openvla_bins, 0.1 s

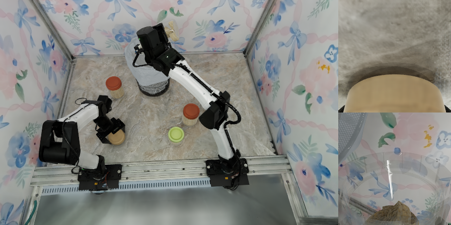R -22 -333 803, 20 -74 64, -36 -66 -66, 83. L -270 123 966, 23 60 77, 72 -63 28, 86. Camera 938, 1 -47 -88

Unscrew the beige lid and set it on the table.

128 128 128 126 134 122 191 127 127 127 128 128 128 255
